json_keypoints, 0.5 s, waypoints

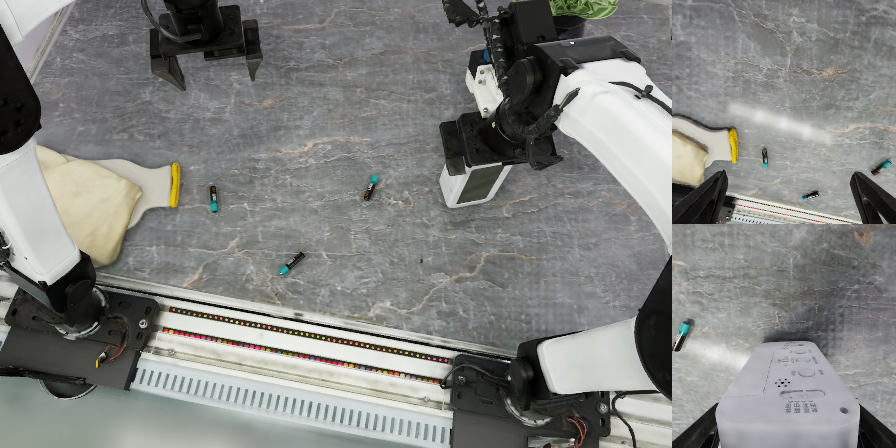R 285 -202 112, 21 8 -97, 33 -94 -1, 90. L 331 179 144, -1 -1 -100, 33 -94 0, 91. Camera -104 -73 710, 39 8 -92, 18 -98 -1
{"right": {"points": [259.2, -211.3, 229.1, 266.5, -149.5, 112.6, 303.2, -253.6, 112.0]}, "left": {"points": [332.3, 179.5, 264.1, 349.2, 126.6, 144.2, 312.4, 231.1, 144.0]}}

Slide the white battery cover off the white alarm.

{"right": {"points": [291.9, -199.7, 235.5, 247.4, -157.5, 118.4, 285.0, -261.6, 119.0]}, "left": {"points": [332.3, 179.6, 264.1, 349.1, 126.6, 144.2, 312.3, 231.1, 144.1]}}
